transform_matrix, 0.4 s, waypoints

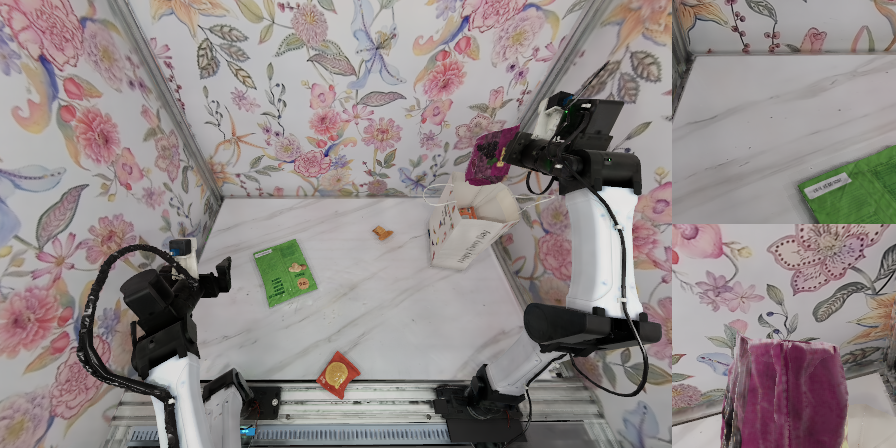R 464 -366 451, 90 -10 -43, -18 -97 -17, 10. L 267 375 259, 94 0 -34, 0 -100 0, 94. Camera -61 59 799, 64 0 -77, 0 -100 0
right matrix: 0.396 -0.183 0.900 0.464 -0.230 -0.969 -0.096 -0.366 0.889 -0.168 -0.426 0.451; gripper: 0.010
left matrix: 0.340 0.000 0.940 0.267 0.001 -1.000 0.000 0.375 0.940 0.001 -0.340 0.259; gripper: 0.094

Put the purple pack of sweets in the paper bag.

right matrix: 0.385 -0.196 0.902 0.472 -0.227 -0.967 -0.113 -0.372 0.895 -0.161 -0.416 0.451; gripper: 0.006
left matrix: 0.340 0.000 0.940 0.267 0.001 -1.000 -0.001 0.374 0.940 0.001 -0.340 0.259
